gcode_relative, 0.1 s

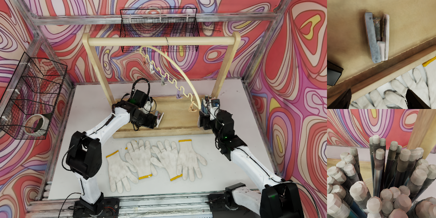R 370 -229 200, 92 11 -38, 13 -99 2, 80. L 369 63 116, 22 -33 -92, -39 -89 22, 72. Camera -128 2 987, 55 -2 -83, -4 -100 -1

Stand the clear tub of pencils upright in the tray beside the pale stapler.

T1 G91 G1 X5.5 Y5.3 Z-2.2 A-0.1 B-0.1 C0.2 S38.7
T2 G91 G1 X0.0 Y0.0 Z0.0 A0.0 B0.0 C0.0 S72.3
